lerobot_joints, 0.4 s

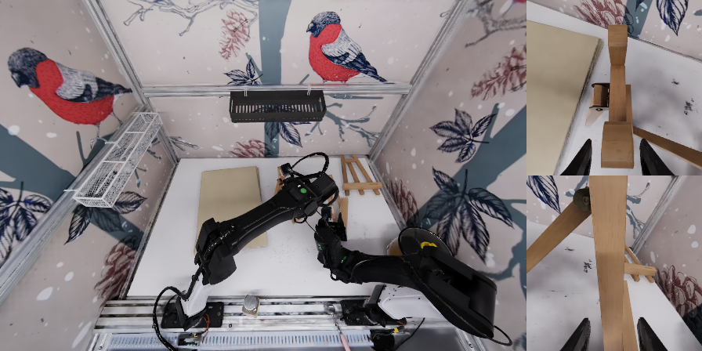R joints 48 82 19 39 71 -3, 296 -212 131, 91 -39 -15, -30 -86 41, 44. L joints -57 120 119 -66 -44 -69, 353 -33 218, 73 15 -67, 31 -94 13, 44. Camera -50 62 797, 64 0 -77, -1 -100 -1
{"right_j1.pos": 47.9, "right_j2.pos": 81.6, "right_j3.pos": 18.7, "right_j4.pos": 39.1, "right_j5.pos": 70.5, "right_j6.pos": -3.5, "right_grip.pos": 47, "left_j1.pos": -57.1, "left_j2.pos": 120.4, "left_j3.pos": 119.1, "left_j4.pos": -65.7, "left_j5.pos": -43.7, "left_j6.pos": -69.5, "left_grip.pos": 47}

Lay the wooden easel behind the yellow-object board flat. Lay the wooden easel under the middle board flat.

{"right_j1.pos": 47.6, "right_j2.pos": 82.1, "right_j3.pos": 17.9, "right_j4.pos": 39.6, "right_j5.pos": 69.2, "right_j6.pos": -3.7, "right_grip.pos": 47, "left_j1.pos": -56.3, "left_j2.pos": 119.8, "left_j3.pos": 118.6, "left_j4.pos": -64.2, "left_j5.pos": -43.0, "left_j6.pos": -67.9, "left_grip.pos": 47}
